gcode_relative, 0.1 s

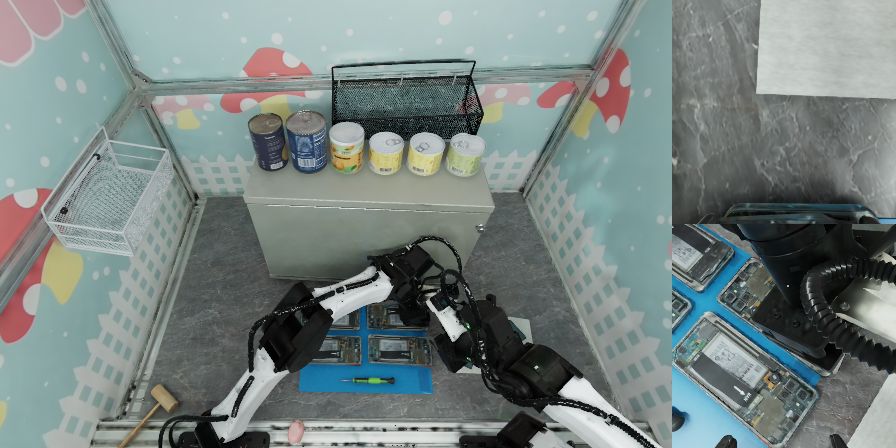R 205 -161 156, 55 37 -75, 56 -83 0, 40. L 313 -164 31, -1 -50 -86, -100 2 0, 57. Camera -91 35 908, 62 3 -78, 2 -100 -3

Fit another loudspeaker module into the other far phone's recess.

T1 G91 G1 X0.0 Y0.0 Z0.0 A0.0 B0.0 C0.0 S39.9
T2 G91 G1 X-0.3 Y0.8 Z-1.2 A0.2 B0.0 C0.0 S52.9
